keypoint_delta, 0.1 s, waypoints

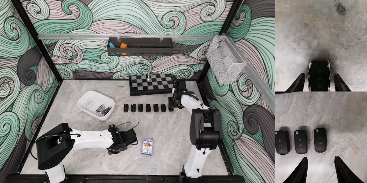R 240 801 572, 0 89 45, 100 0 -1, 45. L -114 867 317, -11 95 29, 95 1 33, 50. Camera 887, 0 76 65, 100 0 0

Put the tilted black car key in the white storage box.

R499487493495498506504498506 L499502500463501485540501512
